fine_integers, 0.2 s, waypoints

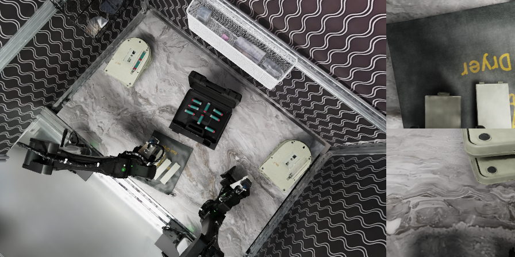R 384 -323 35, 87 -7 -50, -14 -99 -10, 93. L 204 63 41, 46 0 -89, 4 -100 2, 41. Camera 309 -103 1096, 10 8 -99, 64 -77 0
38413,-32341,3539,-26858,2637,-15675,9320,20382,6275,4147,30411,719,7371,4143

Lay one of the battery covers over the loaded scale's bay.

38414,-32340,3543,-26850,2635,-15691,9320,19883,6723,2876,30693,526,6999,4222
